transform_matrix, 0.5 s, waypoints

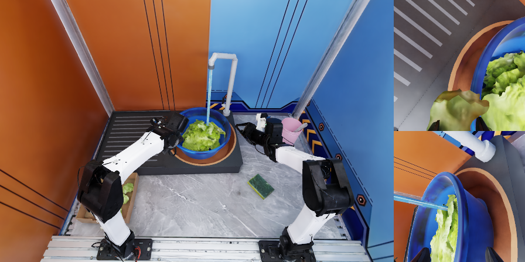R 479 -171 169, 73 58 -36, 5 -58 -82, 51. L 398 163 174, 57 17 -81, 59 -76 26, 31. Camera -121 31 860, 65 1 -76, 1 -100 0
right matrix: 0.681 0.048 0.731 0.479 -0.579 -0.576 0.577 -0.171 0.449 -0.816 -0.365 0.169; gripper: 0.051
left matrix: 0.571 0.594 0.566 0.398 0.626 -0.762 0.167 0.163 0.530 0.260 -0.807 0.174; gripper: 0.031

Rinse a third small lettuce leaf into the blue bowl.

right matrix: 0.682 0.048 0.730 0.479 -0.578 -0.576 0.578 -0.170 0.448 -0.816 -0.365 0.169
left matrix: 0.615 0.413 0.672 0.454 0.549 -0.836 0.011 0.095 0.566 0.362 -0.741 0.204; gripper: 0.029
